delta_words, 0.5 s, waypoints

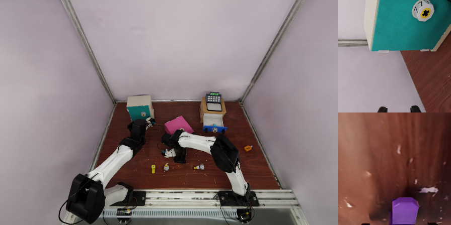R 67 852 328, 17 99 -3, 15 0 99, 49. L -224 668 476, -37 39 84, 30 91 -29, 22. Camera 873, -1 77 64, 100 2 0

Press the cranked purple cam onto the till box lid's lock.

R left 1 up 2 tipaway 0 close 40 L right 0 open 1
